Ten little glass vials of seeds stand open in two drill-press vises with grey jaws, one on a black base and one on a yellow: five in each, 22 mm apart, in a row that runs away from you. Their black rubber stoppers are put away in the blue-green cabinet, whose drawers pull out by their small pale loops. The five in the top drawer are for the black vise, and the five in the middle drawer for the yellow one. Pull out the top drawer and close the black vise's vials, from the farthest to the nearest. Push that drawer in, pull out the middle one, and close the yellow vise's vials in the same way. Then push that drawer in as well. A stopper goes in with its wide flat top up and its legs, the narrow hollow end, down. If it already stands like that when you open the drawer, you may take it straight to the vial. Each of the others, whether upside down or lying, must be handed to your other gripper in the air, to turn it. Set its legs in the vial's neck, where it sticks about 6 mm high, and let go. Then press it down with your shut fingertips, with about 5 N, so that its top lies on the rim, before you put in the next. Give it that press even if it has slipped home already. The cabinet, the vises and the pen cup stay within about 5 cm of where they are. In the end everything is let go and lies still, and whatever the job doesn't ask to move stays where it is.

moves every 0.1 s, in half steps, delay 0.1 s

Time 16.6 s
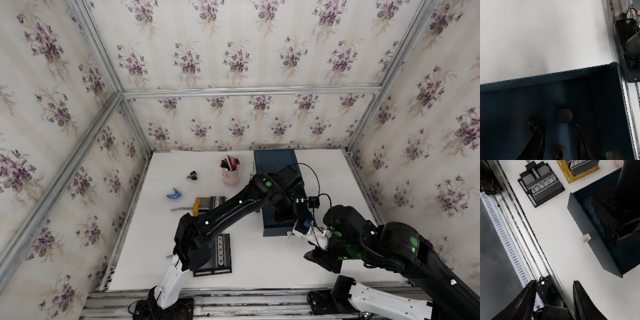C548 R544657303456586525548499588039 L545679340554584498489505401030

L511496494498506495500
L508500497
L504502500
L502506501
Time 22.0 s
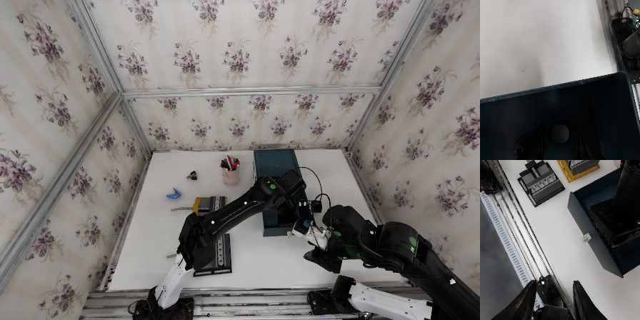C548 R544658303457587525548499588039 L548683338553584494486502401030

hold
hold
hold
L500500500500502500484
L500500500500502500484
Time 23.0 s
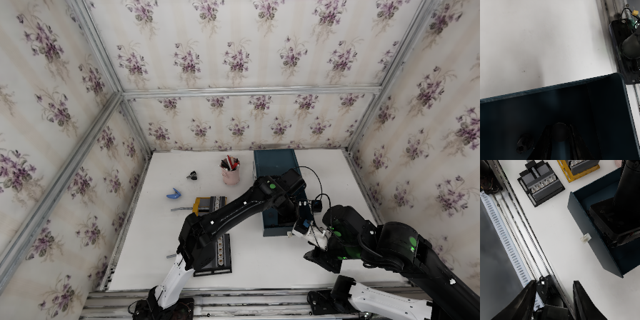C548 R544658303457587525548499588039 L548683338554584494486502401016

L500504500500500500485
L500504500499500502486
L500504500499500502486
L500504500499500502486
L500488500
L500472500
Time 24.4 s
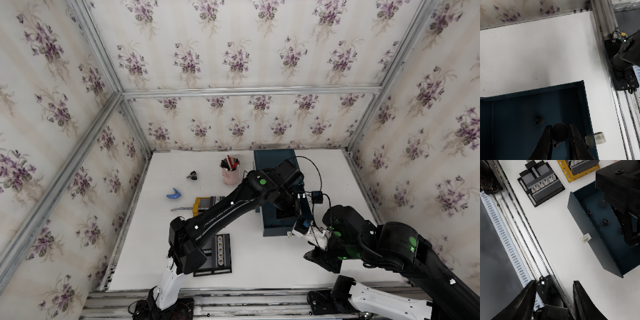C548 R544658303457587525548499588039 L544662336562578502492509401015

L420494507484454515490
L401514509484444515490
R497500512499498497500 L369528508489426510490
R495500524500496496500 L362520518498416499490
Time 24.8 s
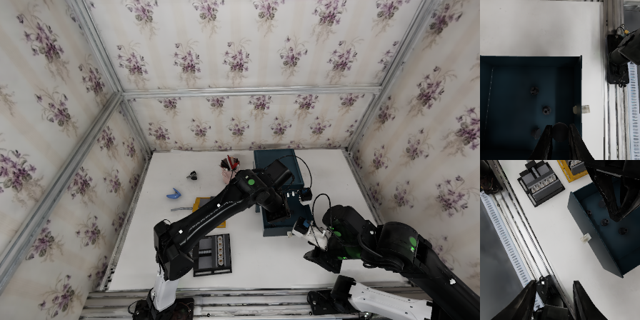C548 R544658303457587525547499588039 L529665334552585508514500401015

R487502551498492490492 L359528523506408492490
R480498572499488488492 L365534535510404487490
R470494598498482486495 L372554538510402487490
R464492616499474484500 L376566540509404489490
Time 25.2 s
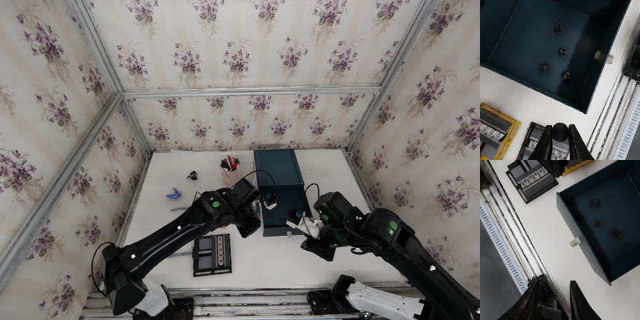C548 R543660314466591521547497588032 L503672331544585529554501416015

R464498626499472482492 L379576539509406489490
R466506627500470480492 L377578538509408489490
R476534599500472485495 L387584534509416491490
R485556577503478488500 L401588534510424492490
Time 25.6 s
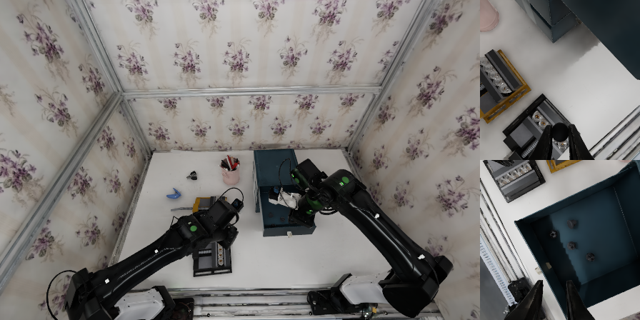C548 R536664336475596514537496593024 L482687331530584545583500445015

R497572540503484493500 L439586531510446493490
R502576521503490497500 L469582530510466493490
R502560514504496500500 L492554532511480494490
R501534516507498503500 L501536531511486494490
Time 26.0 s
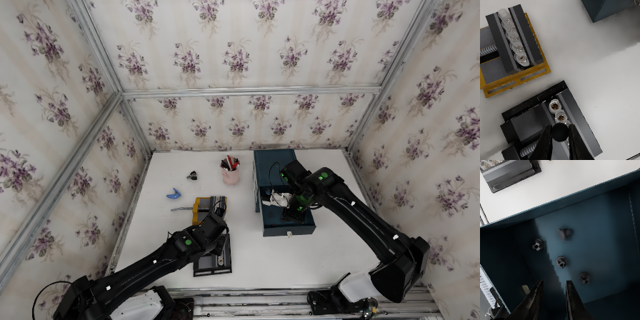C548 R536678338480598509530498595024 L474702331522584550592499461015

R501504518511500505500 L503516528511490496490
R502492514511500505500 L500508524508490497490
R505490509507502503500 L495506520506492501490
R506492505 L492506516504492502490
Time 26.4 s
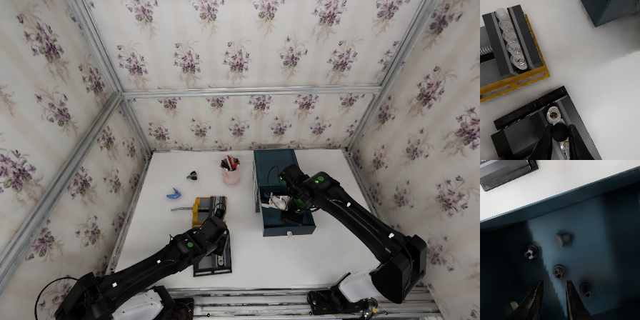C548 R535679340478597512530495595024 L475702333524581553593497463015

R507494503 L490510513503492503490
R507494503 L490510513502492505490
R508494502 L491510509502494505490
R504496500 L493506506
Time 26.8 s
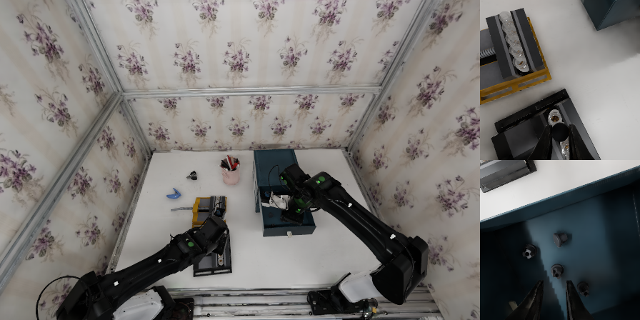C548 R536678340477597513531494595024 L475703335522581554594499465015

L496502505
hold
hold
hold
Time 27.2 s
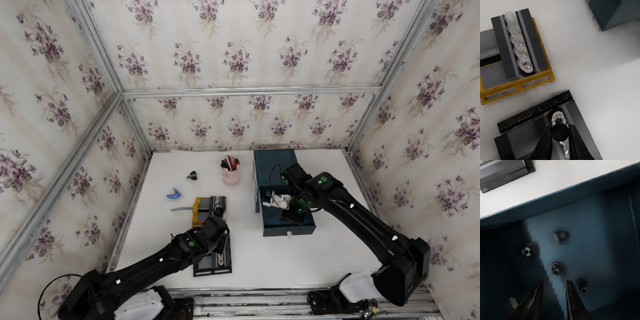C548 R536678340477596514531494595024 L474703335520581555594500466015

hold
R499510502496498498500 L499506497497500501508
R497518503493498497500 L497508497
R497526503491498496500 L497512497497500503500
R496534505488500492500 L497514497494500504500
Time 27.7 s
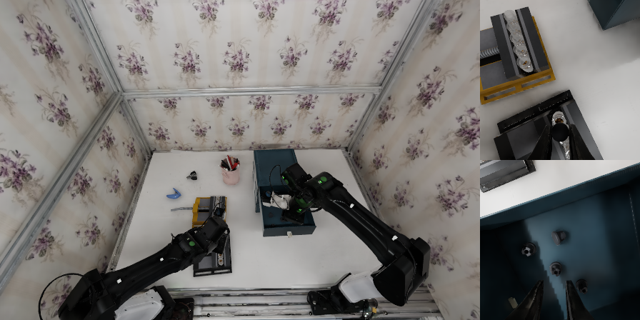C548 R536679340478597513530494595024 L474704335520581555594500466016

R496534505488500492500 L497514497494500504500
R496530505489500495500 L499514497494500504500
R497522503493500497500 L499512497
R497516503495500497500 L500512496496500505500
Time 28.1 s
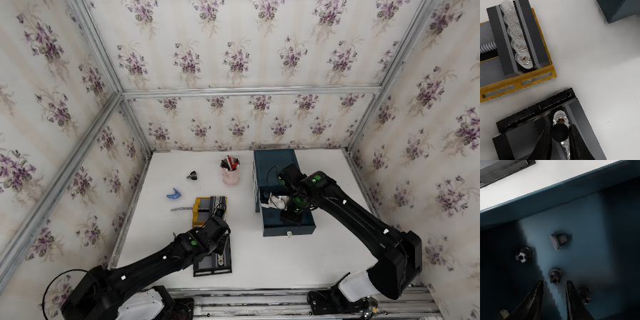C548 R536682341480598509530497595024 L473706335518583553594501466016

R497514503 L498516495493500506500
R497514503 L496518494493500506500
R497512503 L496518494493500506500
R497512503 L496516494493500506500
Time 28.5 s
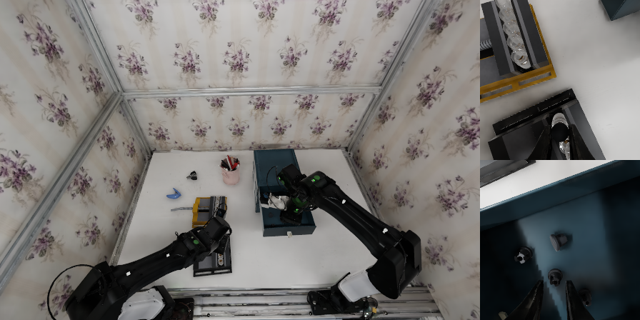C548 R536682341480598509530498595024 L474708336517584552594502467016

R497510501 L494514493493502506500
R497506501 L494512493495502506500
L494512493495502506500
L494512493493500506500
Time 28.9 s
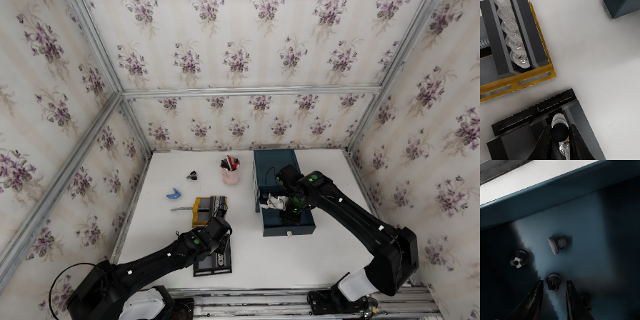C548 R535684341481598507530499595024 L474709336517584552594502467016

L494512493493500506500
L494510493496502505500
L494510493496502505500
L494510493495502506500
R500500500498500499485 L497506497497500503515
R500500500498500499485 L500500500500500500515
R500500500498500499483 L502498501501500498509
R498496499500500500489 L502492501
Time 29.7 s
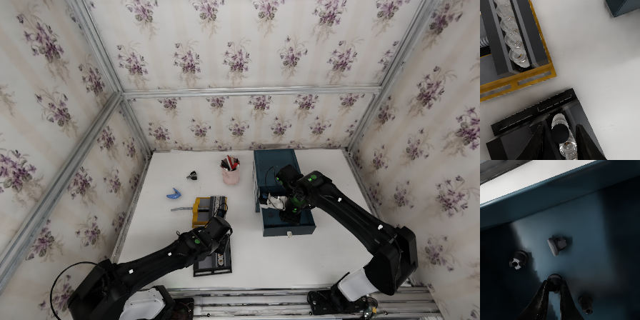C548 R535684341482598507530499595011 L474709336516584552594502467030

R498480499502500501490 L504472502508500493500
R499466502501500503490 L505454504513500486500
R499434502502500501490 L505454509513500486500
R500410500 L504464511509498489500
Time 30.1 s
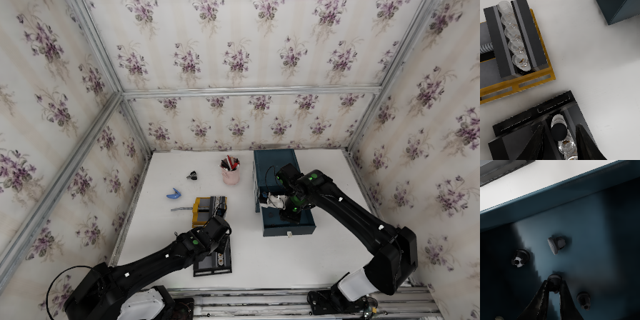C548 R535680342481598508530498595011 L474704336520581556594499467030

R490390484488508512490 L503486508502498496470
R481382465476516524490 L503496503499500497470
R465406442452530542490 L504504502497500501489
R454434428435540556490 L502512501494502504500
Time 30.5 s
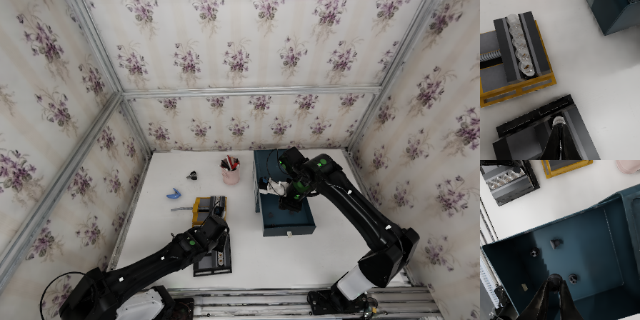C548 R531662343470595507535504594011 L474704337520580556595499468000

R444462421420544564490 L503520499493502506500
R433468425417548570490 L503522497493502506500
R427468429419548575490 L503520497493502506500
R425454434427552581490 L503522495490502507500
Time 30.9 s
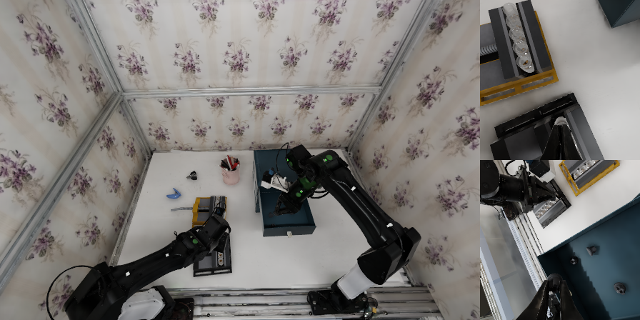C548 R524662332444580481548551571011 L473707337517582554595501469000

R423440447437552583490 L491536481484504510500
R423434458442550583490 L482548463478504514500
R427434471450544576490 L481546460478504514500
R432434480457538570490 L480546462478504514500
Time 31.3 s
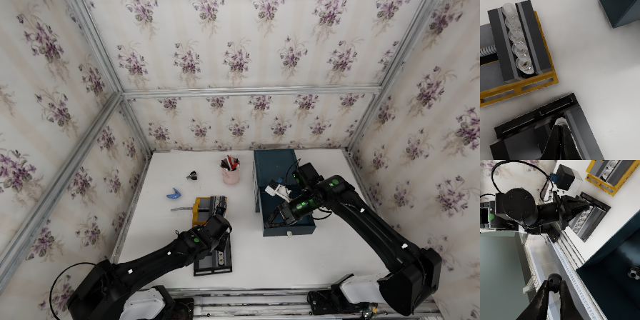C548 R516661323416550481542584535011 L474707338517582554595501469000

R436430486463532566490 L480546462479504512500
R441426488466530564490 L480546462479504512500
R445424490471528559490 L480546462478504514500
R450424488473528558490 L480546462478504514500
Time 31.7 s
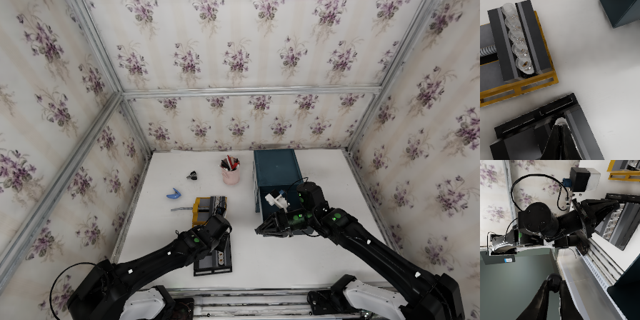C548 R508661318404526487525597508011 L474707338517582554595501469000

R460424495481528551490 L480546462479504512500
R470422504488528545490 L480546462479504512500
R483424512497524536490 L480544462479504512500
R494436513503518528490 L480546462479504512500
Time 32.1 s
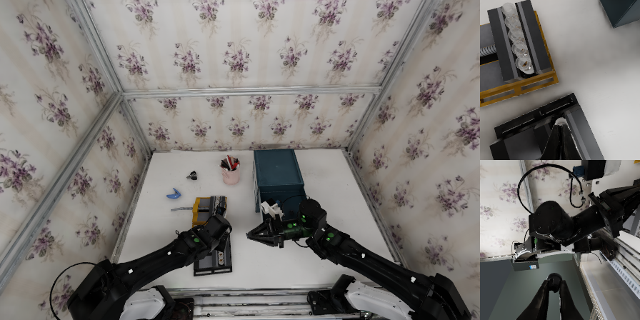C548 R502657315401510494510599493011 L474708338517583554595501469000

R501448512508514521490 L480544462479504512500
R504460506510510516490 L480544462479504512500
R504468502509508513490 L480546462478504514500
R504472500510506511490 L480544462479504512500
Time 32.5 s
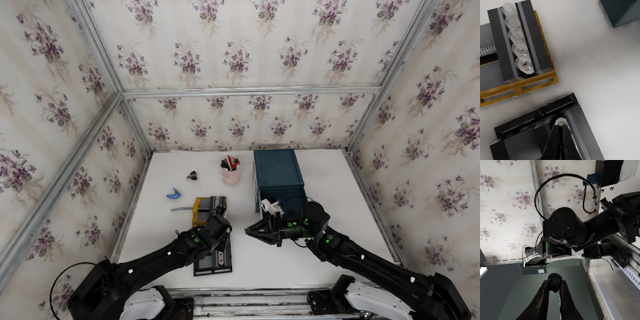C548 R501654317400505498505600492011 L474708338517583554595501469000

R503476499509504509490 L480544462479504512500
R502484501506502505490 L480544462479504512500
R500494500 L480544462479504512500
L480544462479504512500
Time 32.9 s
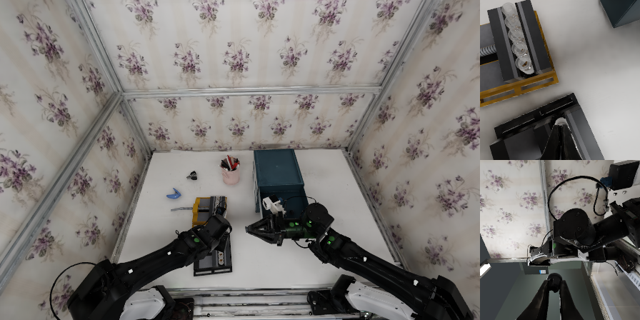C548 R502651317400501500501600495011 L474708338517583554595501469000

L480544462479504512500
L480544462479504512500
L480544462479504512500
L466564445468506521500
L453584425459506527500
L452582427459506527500
L455574431462506524500
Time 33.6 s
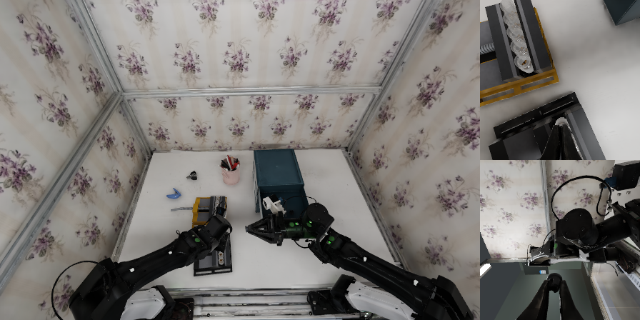C548 R502651317400501500501600496011 L474709338516583553595502469000

L455572431463506523500
L455570431463506523500
L455572431462506524500
L455572431462506524500
L455572431462506524500
L455570431463506523500
L455572431463506523500
L455572431462506524500
L455572431462506524500
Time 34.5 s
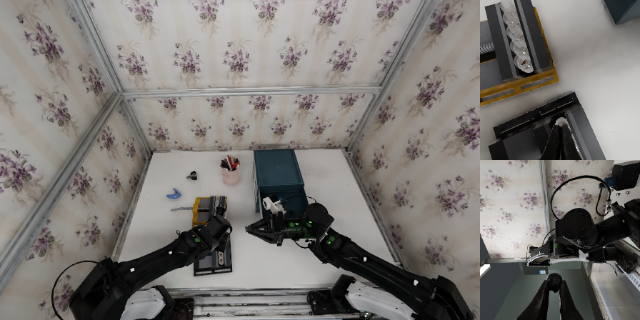C548 R502651317400501500501600495011 L474709338516583553595502469000

L460558438466504522500
L466542445472504518500
L475512460479504512500
L486482474488504508500
L488430468496506500514
L491382467507510490508
L511348461530530463515
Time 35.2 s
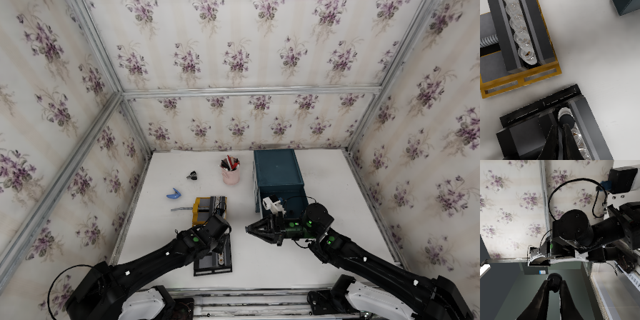C548 R502651317400501500501600495011 L472698335519582554595500467011

L526348448545550446508
L534380436551566442518
L542404438554574441513
L556406446560580437513
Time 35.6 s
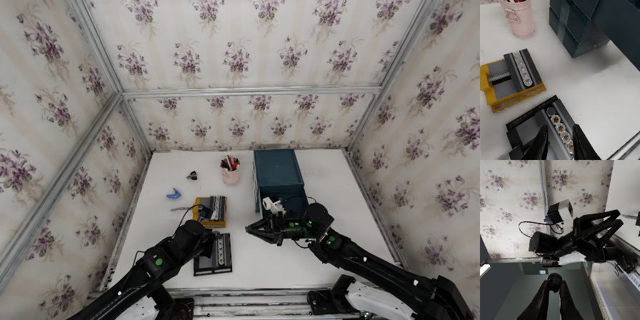C548 R502651317400501500501600495011 L472680328550557565584485448030

L567394445566584433506
L576378440572588430515
L580360431578592426512
L578358430576582431507
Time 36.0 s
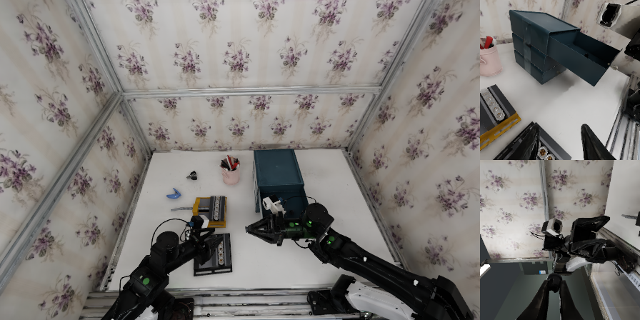C548 R502651317400501500501600495011 L480672324582520554558479421047

L574358431572574439500
L576370445560556451500
L578382455550542459500
L571402466540526470500
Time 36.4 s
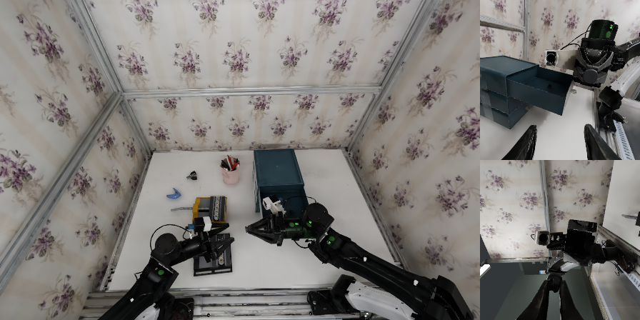C548 R502651317400501500501600495011 L493662320595492530529487405048

L558408480533514476500
L535414490527504479500
L522428495523502484500
L511450494517500488500
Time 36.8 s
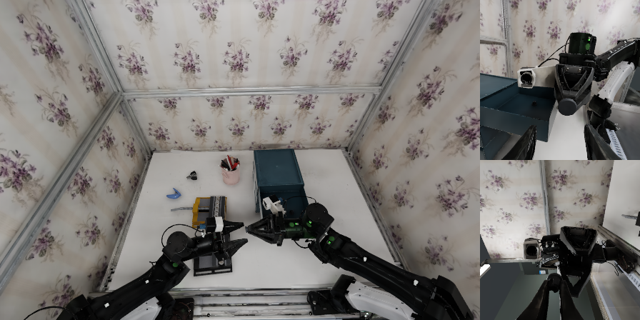C548 R502651317400501500501600495011 L500655319596484524523492403048

L507462494514502493500
L506466492513502495500
L505466489513504495500
L505468489511504494500
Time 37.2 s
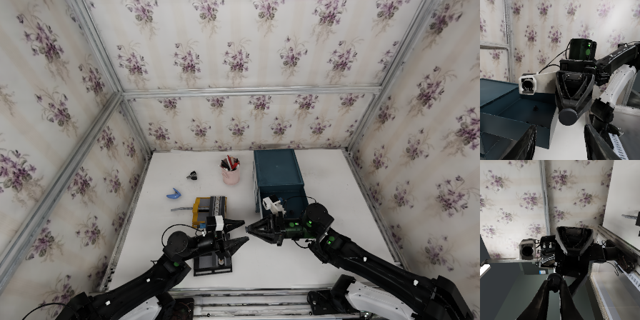C548 R502651317400501500501600495011 L501655320595483525524493403048

L505470489511504494500
L505472489511504496500
L502480492508502497500
L501490494
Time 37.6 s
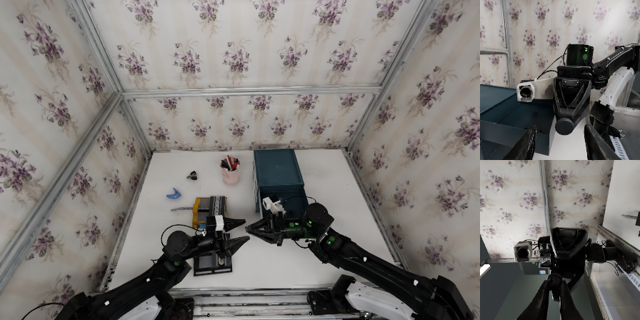C548 R502651317400501500501600495011 L501651319595480523523496403048

L500498496
L501504498
hold
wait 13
R500500500500500500506 L500504500500500500465
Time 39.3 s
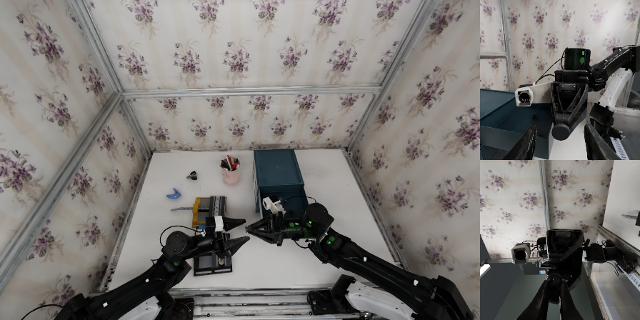C548 R502651317400501500501600495011 L501650318595479523523498403048

L500504500500500500465
L500504500500500500481
hold
hold
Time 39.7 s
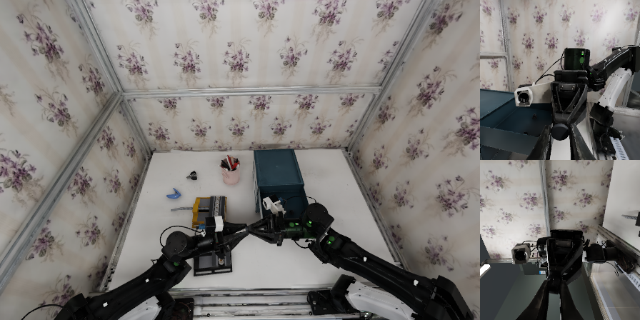C548 R502651317400501500501600496011 L501650318595479522522498403017

hold
R499500502500500500514 L499502502500500500506
R499500502500500500514
R499500502500500500510
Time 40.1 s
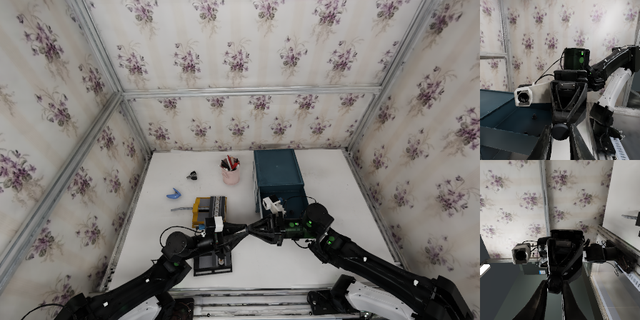C548 R502651317400501500501600496023 L501651318595479522522498403016

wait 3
R515500500 L486502496
R532500502 L470504493
R553504509510492492500 L451516493495496506500
R571510517524484482500 L437526493487492514500
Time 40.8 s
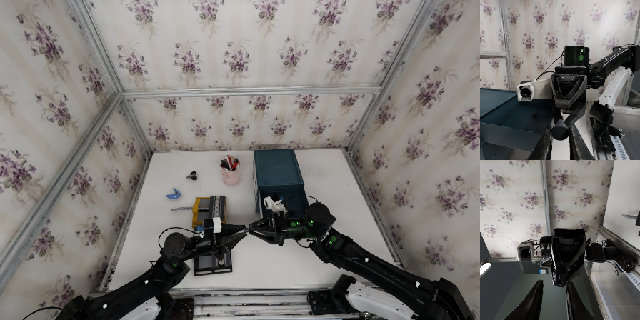C548 R505649318400500501500600498024 L497651318595479524524499403016

R564522519531472470500 L444548503470484532500
R553528509536462466500 L456576515453476549500
R540542499532458464500 L467604529434466567490
R539554492525458465500 L466618540424456579490
